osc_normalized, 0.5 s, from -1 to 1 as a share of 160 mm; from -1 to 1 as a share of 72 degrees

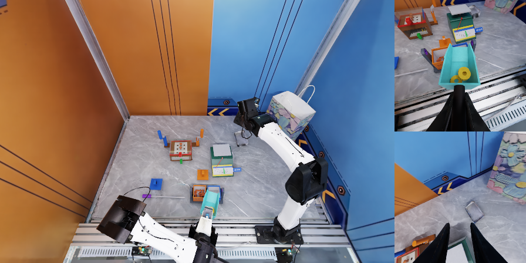R 483 -180 262, 76 -12 -64, -34 -91 -23, 35. L 29 21 124, 74 -21 -63, -27 -96 0, 18. Camera -124 54 879, 64 1 -76, 1 -100 0

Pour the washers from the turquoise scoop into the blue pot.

[0.000, 0.000, 0.000, 0.000, 0.000, 0.000, 0.22, 0.001, 0.000, -0.004, 0.000, 0.000, 0.000, 1.00]
